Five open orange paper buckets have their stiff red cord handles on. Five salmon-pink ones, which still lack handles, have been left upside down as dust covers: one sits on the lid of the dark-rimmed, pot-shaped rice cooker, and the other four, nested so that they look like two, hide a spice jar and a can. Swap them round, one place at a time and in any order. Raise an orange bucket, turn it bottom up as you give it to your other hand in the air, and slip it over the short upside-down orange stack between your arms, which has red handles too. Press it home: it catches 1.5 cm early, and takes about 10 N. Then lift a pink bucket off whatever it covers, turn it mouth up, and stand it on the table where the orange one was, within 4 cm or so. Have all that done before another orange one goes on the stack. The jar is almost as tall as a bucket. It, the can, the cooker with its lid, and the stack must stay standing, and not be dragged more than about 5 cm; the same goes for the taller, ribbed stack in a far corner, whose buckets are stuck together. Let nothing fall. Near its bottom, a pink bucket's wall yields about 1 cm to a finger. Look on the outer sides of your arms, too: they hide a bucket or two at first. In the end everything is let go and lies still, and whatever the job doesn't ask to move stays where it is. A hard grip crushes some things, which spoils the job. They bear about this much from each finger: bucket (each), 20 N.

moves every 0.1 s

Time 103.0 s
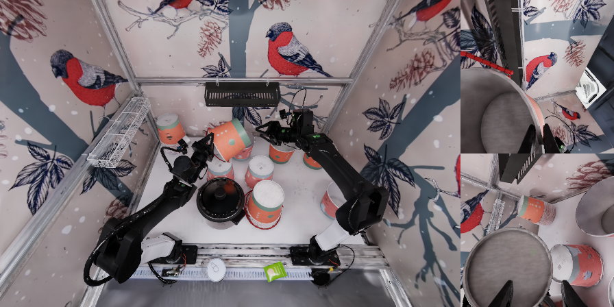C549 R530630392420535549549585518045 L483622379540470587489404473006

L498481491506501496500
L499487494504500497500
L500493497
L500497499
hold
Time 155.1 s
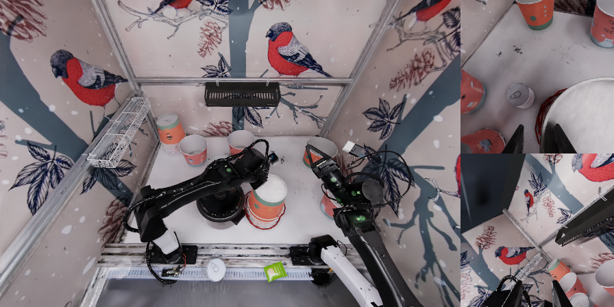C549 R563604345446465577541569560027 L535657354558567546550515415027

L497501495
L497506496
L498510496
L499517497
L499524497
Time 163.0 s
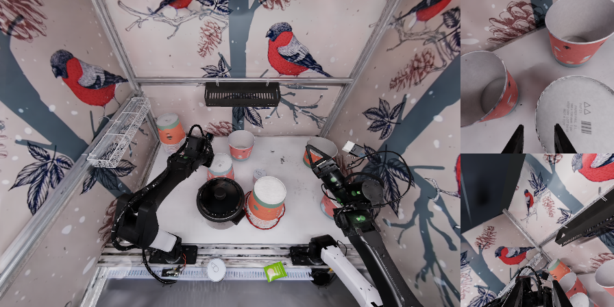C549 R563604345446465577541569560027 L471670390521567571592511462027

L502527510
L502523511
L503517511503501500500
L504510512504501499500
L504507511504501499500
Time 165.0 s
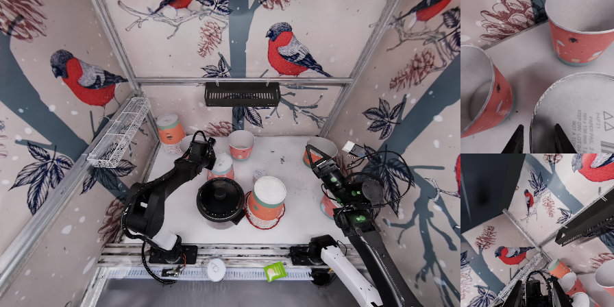C549 R563604345446465577541569560027 L472680395522565572592512462027

L499500498499500500479
L499500498499500500479
L499499499499500500490
L499499499
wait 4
L499493499
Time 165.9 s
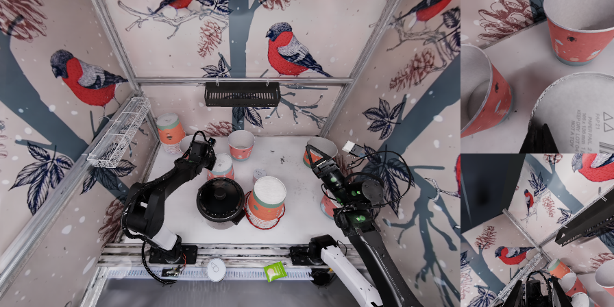C549 R563604345446465577541569560027 L472680395523566572591511461004

L499487499
L499481499
L500475501
L500475503504500499500
L501476505505500499500
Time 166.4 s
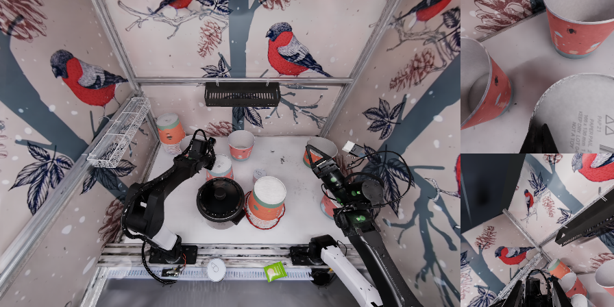C549 R563604345446465577541569560027 L472680393521571567591511460004

L501477506507500498500
L502477507507500498500
L502477507508500497500
L502476508508500497500
L502477508508500497500
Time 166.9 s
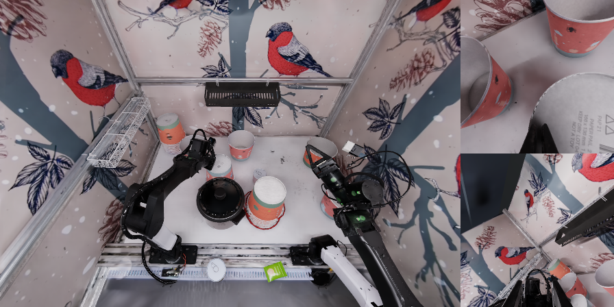C549 R563604345446465577541569560027 L472679393521571567591511460004

L502479508508500498500
L502484507506500498500
L502491505504500499500
L501496503
hold
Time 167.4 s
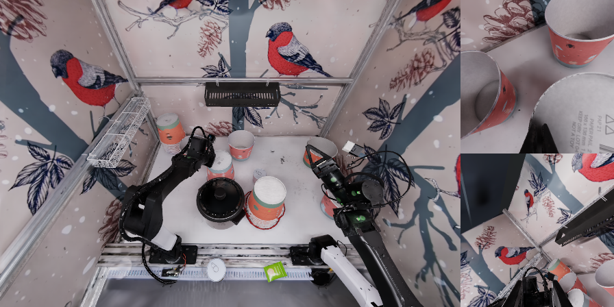C549 R563604345446465577541569560027 L472674394522567571591511461004

hold
hold
hold
hold
R498501502500500500523 L500494499
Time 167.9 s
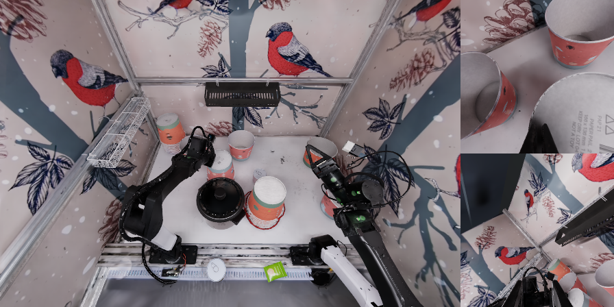C549 R563604345446465577541569560032 L472674395522566572591512461004

R496503505500500500523 L500487499
R490508511500500500512 L500475498500500500500
R485513518 L499468495500500500500
R478520525 L498461491501500500500
R476521529 L497459488501500500500
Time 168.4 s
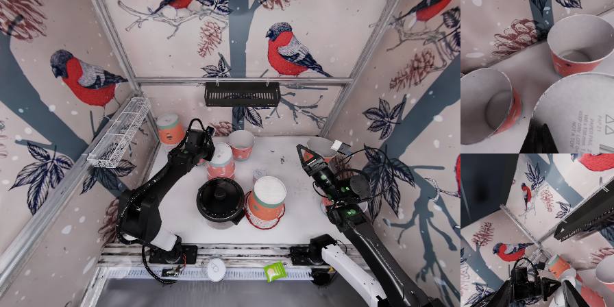C549 R557610351444468576540570559049 L472660396523561575592512462004

R478516525503504502500 L497459486500500500500
R482509520505505503500 L497461486499500500500
R491500512506505503500 L499462494498500496500
R496494506506505503500 L500462501498500491500
R501489501507504503500 L510474507495500480500
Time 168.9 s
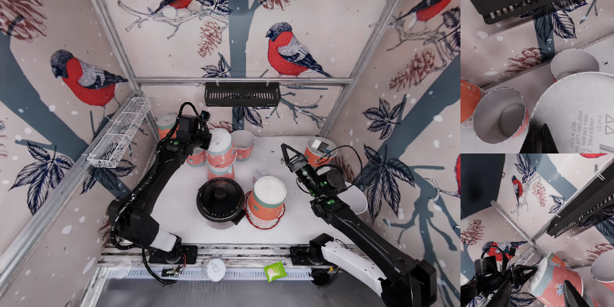C549 R549617359445470578542571557049 L471636395527552581593509464004

R501492499505502502500 L520491512490501470500
R501496500503502501500 L533514509484503463500
L539521507482505459500
L542518503482505457500
L543519500481506456500
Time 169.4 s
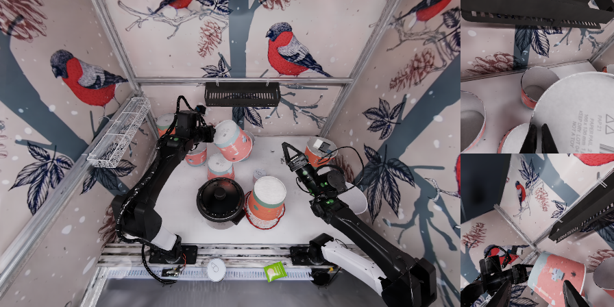C549 R550615359447466578542569558049 L482635397549545574586465464004

L543520500479506457500
L544521499478507457500
L545519497478508458500
L545517495478509459500
L548514493478510460500
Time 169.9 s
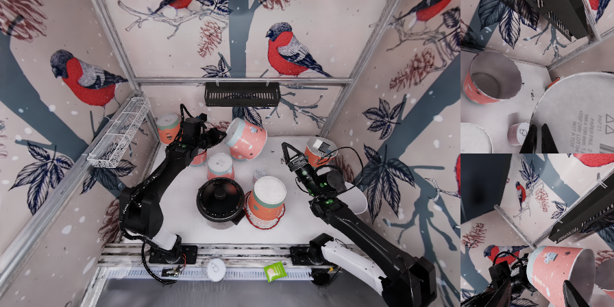C549 R550616359448466578542569559049 L496640396572530563556421474004

L548512492478511461500
L547511491479511465500
L545510490480510467500
L536508491483509475500
L527507492487507481500
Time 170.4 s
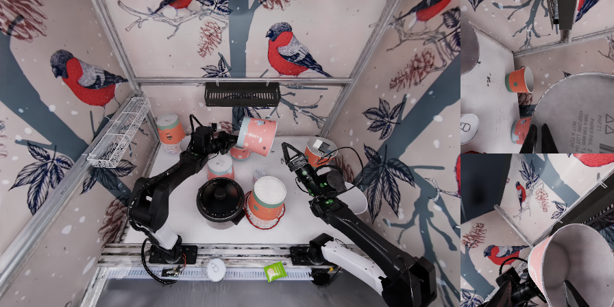C549 R549616359448466578542569559049 L511642393585511551519402490004

L515506495491505488500
L509510497494503493500
L507515498494503497500
L507519498494503499500
L507521498494503501500
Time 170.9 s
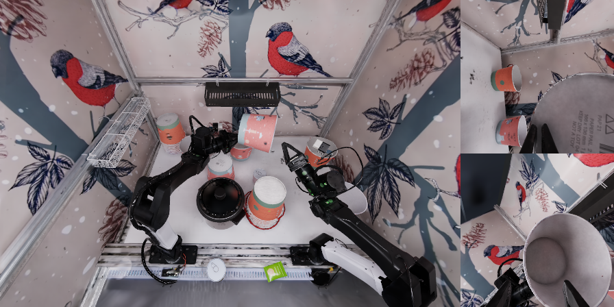C549 R549616359448466578542569559049 L513638392587504549510401491004

L507522499494502501500
L506520499495502501500
L504513499496501501500
L501504499
L500498499
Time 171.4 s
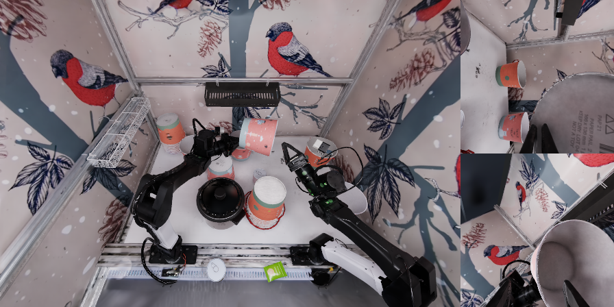C549 R549616359448466578542569559049 L514644392588508547511401497004

L500498499
L500498499
L500498499
L499498500
L499498500
L499498500
L499498500
L499498500
L499498500
L499497500
L499497500
L499497500
L499496500
L500496500
R495499504500499500500 L500496500
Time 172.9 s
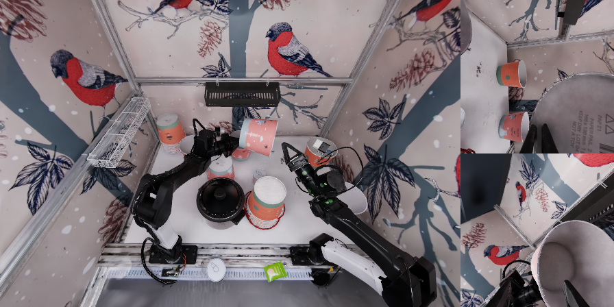C549 R549616359448466578543569558049 L515645392588509547511401498004

R489497509 L500496500
R482493515500497500500 L499496500
R479484518502497501500 L500496500
R481476516505498503500 L500497500
R484472512507499504500 L500497500
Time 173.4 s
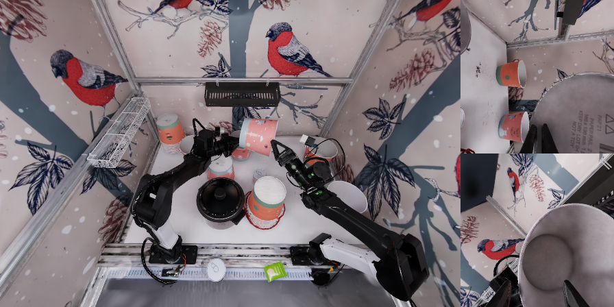C549 R540620367443473578542571556049 L514644392588508547511401497004

R488475509507500504500
R491476508507501504500
R496477504506502504500
R500479501506502503500
R504479499506502503500
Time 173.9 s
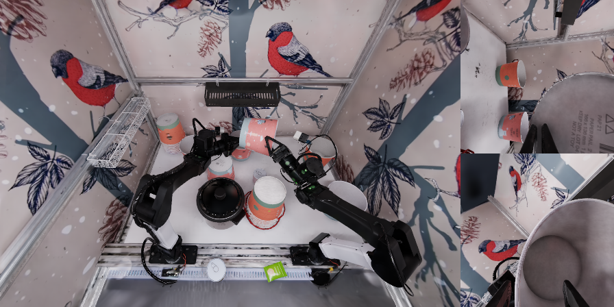C549 R536618370443471577541571557049 L514644392588508547511401497004

R504480499506502503500
R504481499505502503500
R504482499505502503500
R503485499504501502500
R502491499
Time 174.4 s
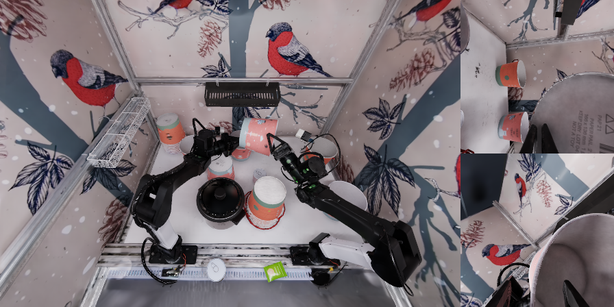C549 R537614370444467576540570560049 L514644392588508547511401497004

R500497500
hold
hold
hold
R500501500500500500460
R500501500500500500460
